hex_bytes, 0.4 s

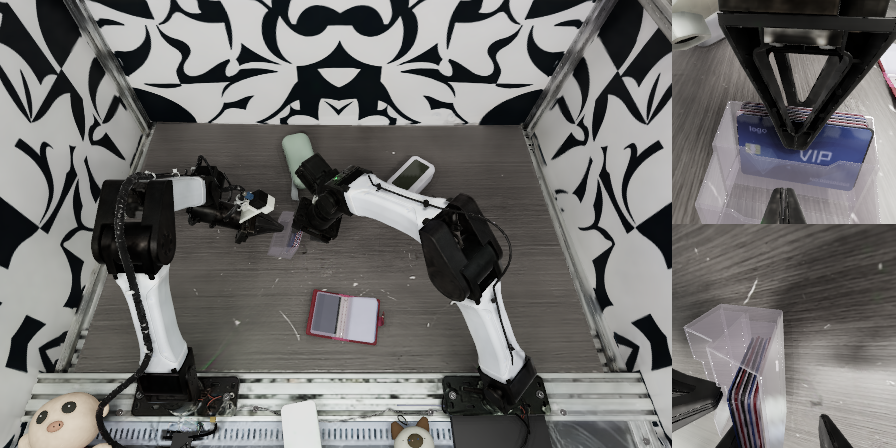R -68 783 443, -43 90 8, 88 43 -19, 41. L -133 787 457, 90 43 -2, -3 0 -100, 0. Camera 839, 1 86 51, 100 -1 0

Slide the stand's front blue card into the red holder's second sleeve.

7FB7F17E6800800800907800800800800800800FFF
